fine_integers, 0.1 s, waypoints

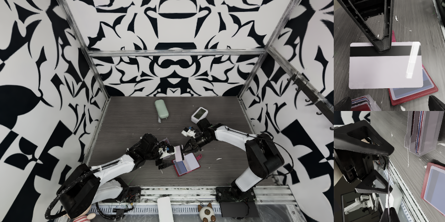R 195 -33 134, -34 83 -44, 16 -41 -90, 0. L 180 39 109, 17 -82 -55, -99 -12 -12, 90. Camera -122 64 896, 62 0 -78, 0 -100 0
19519,-3329,13430,-19948,-3891,2477,21,18001,3855,10854,17236,-16227,10431,9032

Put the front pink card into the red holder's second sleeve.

19559,-3314,13437,-19938,-3875,2543,0,18291,3747,11143,17278,-15952,10677,9112
